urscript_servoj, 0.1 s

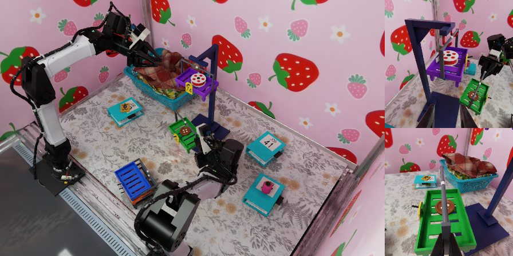R joints 7 82 41 16 -61 -25, 327 -119 201, 33 92 -20, 94 -33 4, 8. L joints -2 97 97 -34 67 31, 404 140 368, 30 -93 -21, -95 -31 1, 30. Camera -173 -534 1025, 49 43 -76, 65 -76 -1
servoj([0.1234, 1.4258, 0.7087, 0.2730, -1.0627, -0.4427]) # right
rq_move(235) # right
servoj([-0.0435, 1.6901, 1.6900, -0.5963, 1.1685, 0.5452]) # left
rq_move(174) # left

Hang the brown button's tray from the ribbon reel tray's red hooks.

servoj([0.1452, 1.4992, 0.9446, -0.1863, -1.2406, -0.7085]) # right
rq_move(255) # right
rq_move(175) # left
